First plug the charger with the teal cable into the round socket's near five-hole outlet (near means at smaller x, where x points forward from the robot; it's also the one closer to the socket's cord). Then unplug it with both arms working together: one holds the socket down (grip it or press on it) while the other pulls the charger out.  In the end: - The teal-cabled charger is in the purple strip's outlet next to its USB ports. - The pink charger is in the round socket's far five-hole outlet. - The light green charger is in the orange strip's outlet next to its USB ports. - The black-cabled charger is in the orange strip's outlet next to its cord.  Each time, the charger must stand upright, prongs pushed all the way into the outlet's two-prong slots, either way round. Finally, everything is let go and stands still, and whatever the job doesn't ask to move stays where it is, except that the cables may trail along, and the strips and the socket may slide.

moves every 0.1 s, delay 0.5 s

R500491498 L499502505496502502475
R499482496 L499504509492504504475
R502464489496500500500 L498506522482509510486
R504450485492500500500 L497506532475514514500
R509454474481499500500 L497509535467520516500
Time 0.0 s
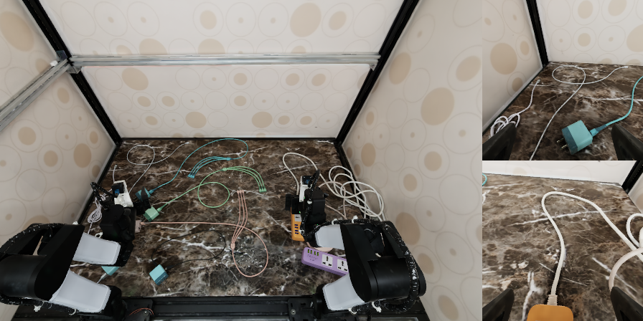C550 R558684357509553585599488498095 L397673358470518594595511529095

R513471462468499500500 L498519529460524517500
R515495440456499501500 L500525516456529514500
R512508422449497503500 L500526506454532511500
R506504408450497506500 L502530493454536506500
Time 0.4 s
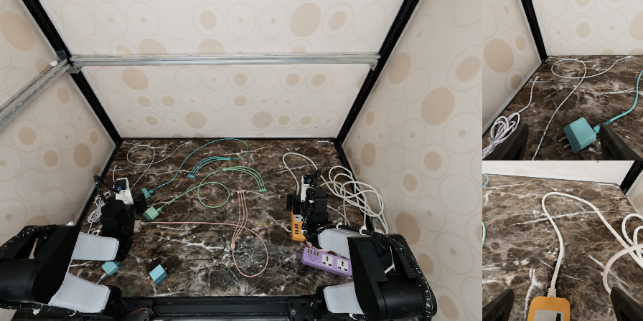C550 R558678355509554584599488498095 L396675362471526592595518525070

R502494402454497507500 L504533483454538501500
R497488409461497508500 L508534470457540494500
R494487417467497508500 L511532463460540488500
R493492435474497507500 L515532457467537484500
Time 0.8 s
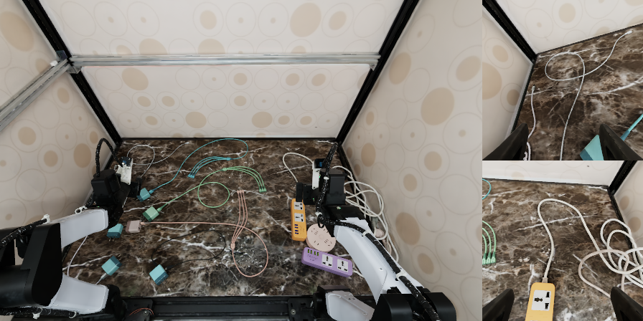C550 R563660349509568572599488499095 L391673374481548585593537499070

R493495450480498505500 L519530456473533481500
R494498467487498504500 L522523460481526482500
R496498479492498503500 L520514470487520484500
R497497487496499502500 L517504481493513488500
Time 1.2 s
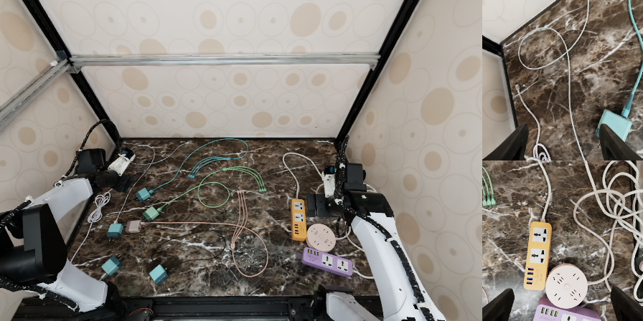C550 R565655329505590542600494502095 L387677374502577563584533457070

R498496491 L513498489496508491500
R498495493 L511497493498505493500
R498496494 L509497494498503494500
R498496496 L508498495498502494500
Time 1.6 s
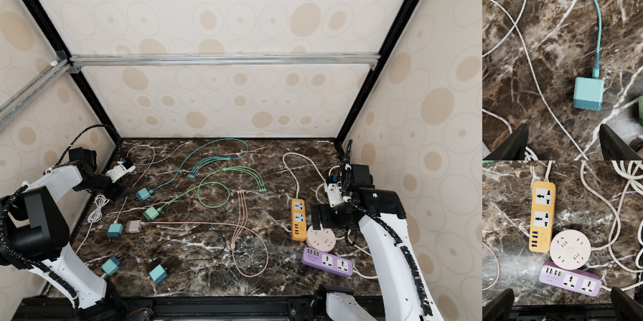C550 R564654317500597526600499504095 L387686364525589538571509431070

R499498497 L507498496498502494500
L505498497498501495500
L503499498499501497500
L502500498
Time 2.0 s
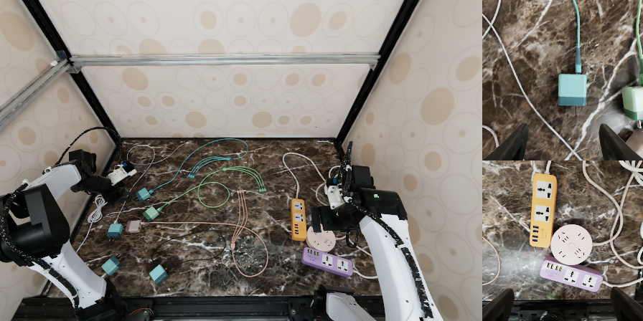C550 R564654315499597524600500504095 L389687361532589533566504425070

hold
hold
hold
hold
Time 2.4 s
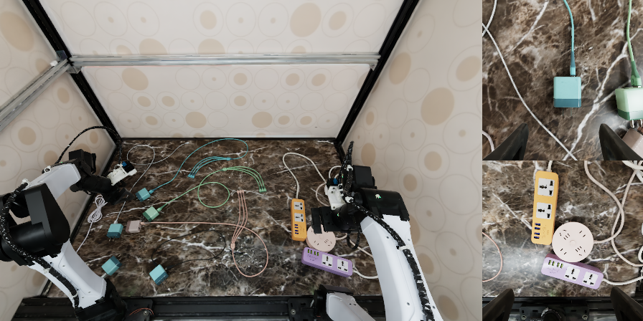C550 R564653314499597523600500504095 L391686360535588531565501424070

L502507501500499500491
L505512503500499500491
L510522504499499500495
L514531506
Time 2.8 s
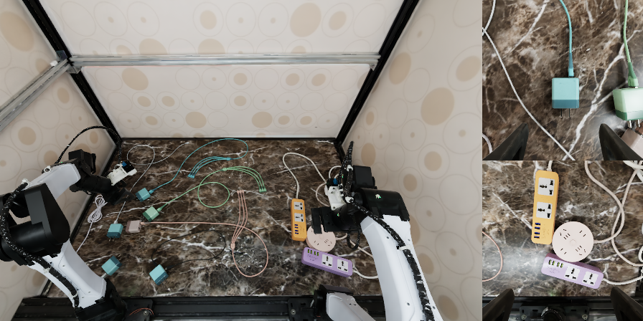C550 R564653314498597523600501504095 L391686360537588531565500424070

L516533507
L514530510
L510523511
L507520511502498502500
L505515507502498502500
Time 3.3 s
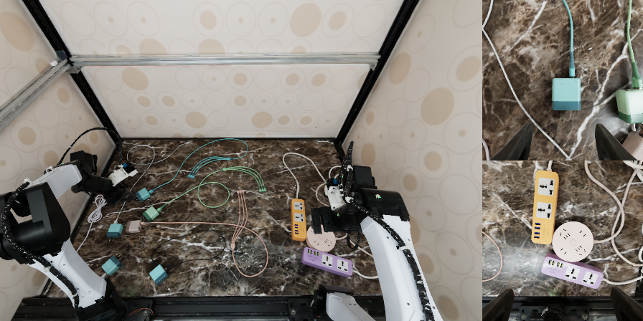C550 R564653314498597523600501504095 L392689360537588531565499424062

L504513504
L502509502
L501507501
L502506500
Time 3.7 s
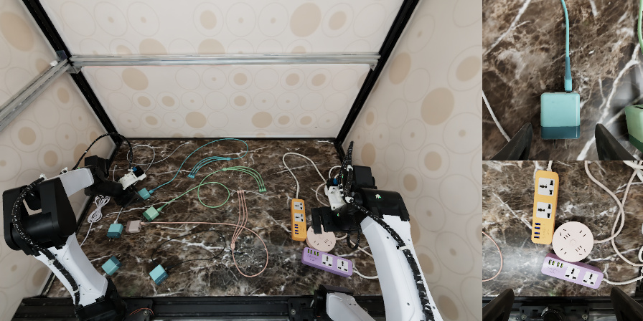C550 R564653314498597523600501504095 L396697363538588530565498424062

L502506499
L502506498
L502506498
L502506498
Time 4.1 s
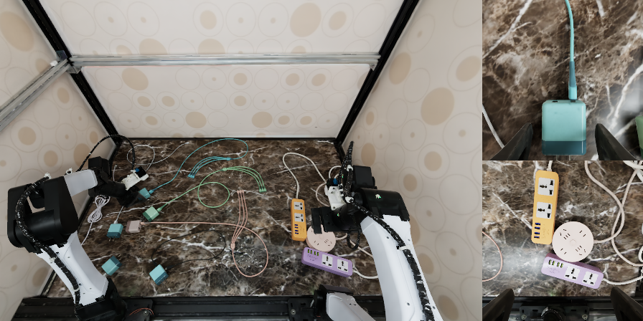C550 R564653314498597523600501504095 L397700364538587532565499424062

L500504499
L498502500
L498501500
hold
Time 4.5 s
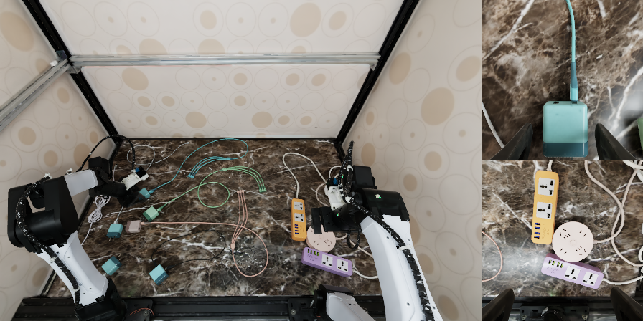C550 R564653314498597523600500504095 L397700364538587532565500424062

hold
hold
hold
L500500499499500500460
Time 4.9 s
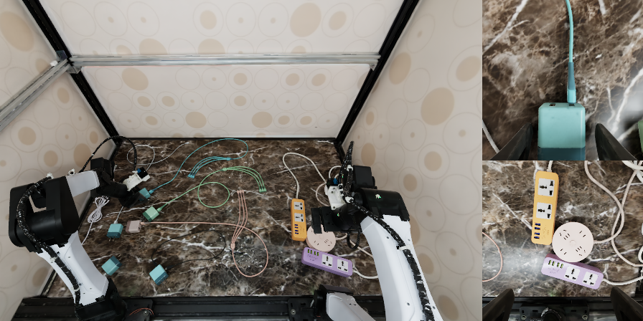C550 R564653314499597524600500504095 L398701364537588532566500425062

L500500499499500500460
L500500500499500500460
L500500500499500500460
L500500500499500500460
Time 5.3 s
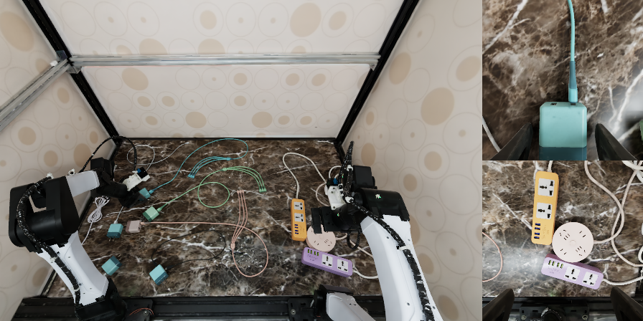C550 R564653314499597524600500504095 L397701364536588532566500425062

L500500500499500500460
R495498507501498501460 L500494500
R489495514502497502460 L500488500
R475489532505494505476 L501474501501501500490
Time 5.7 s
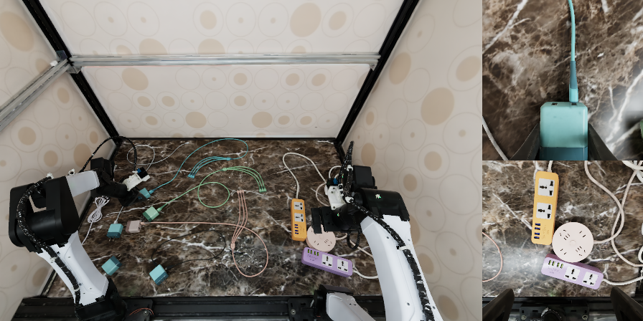C550 R564653314499597524600500504095 L397701364536588532566500425040

R462483548508491507500 L502460503
R449480558510489510500 L512451511509503498490
R443479560511489512500 L522445519515506497490
R436480556511490513500 L539449528524510494490
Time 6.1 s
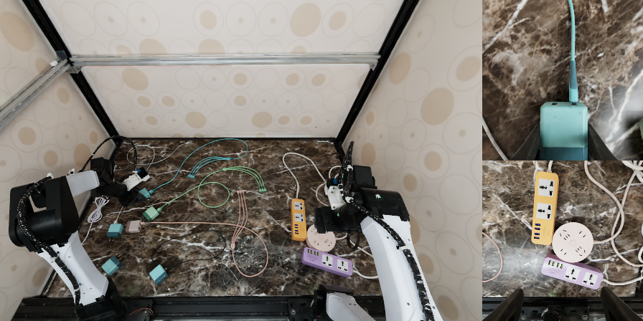C550 R564653315498597524600500505066 L397701364536588531566499425040

R432480553510490514500 L553454536531514491490
R427481547509490514500 L563462537537517488490
R424482543508490515500 L569466535540519486490
R420484536507489515500 L570464529542521484490
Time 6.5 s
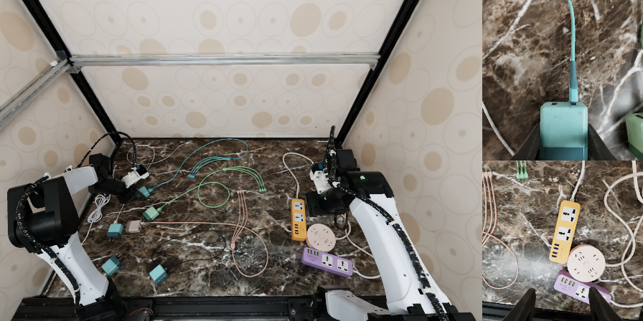C550 R553649328490595529598505517053 L399696364537588529565498424040

R418485531506489516500 L570458526545522484490
R415486525505489516500 L570450515546524483490
R414487520505488516500 L570445505546525482490
R413489513504488516500 L569441492545527482490
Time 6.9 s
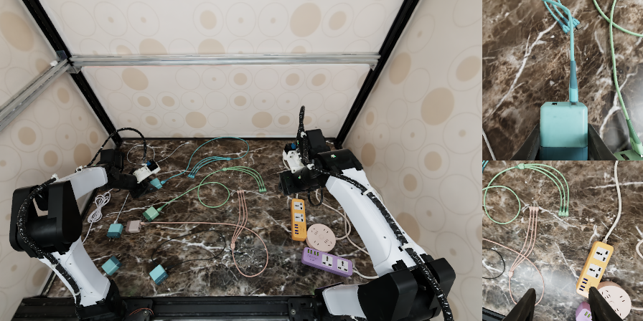C550 R533644343476591534594514530053 L414691370547579539555509417040

R413490508503488516500 L566437483544528482490
R421495505503490514500 L562436471543529482490
R428499503503491513500 L557437461542530483490
R450507500502495510500 L547442459538527485490
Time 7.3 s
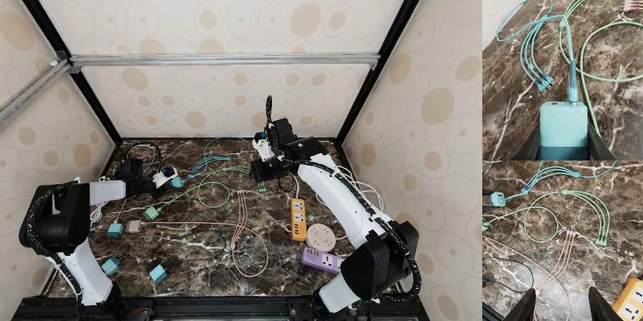C550 R509641352460585534587523544053 L436691373565559548540527412040

R466512500502498508500 L539446460535524486490
R479511500502500506500 L527454470529518489490
R485512499501500504500 L518462477524514491490
R488505499501499503500 L509471486517509494490
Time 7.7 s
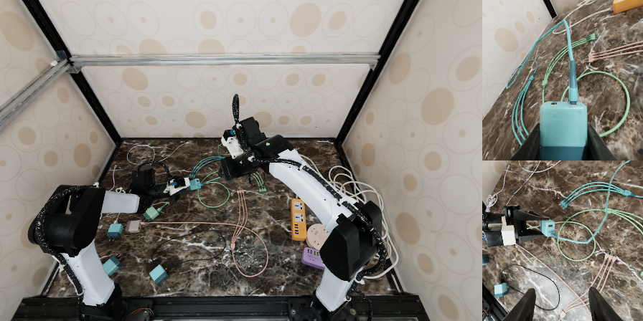C550 R485641354447579529577532555053 L457683366584533543524548416040

R489500500502499503500 L504478490512506495490
R491500500 L502484493509504497490
R492501499 L502486493508504497490
R492502498 L502487494507503498490
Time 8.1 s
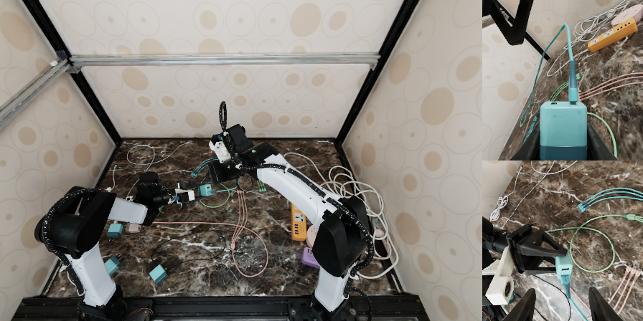C550 R477646354442577528574535557053 L469673356594515530513565425040

R493502498 L501488494507503498490
R494503498 L501489495506503498490
R496502499 L501490497505502498490
R498502500 L500492499504501499490
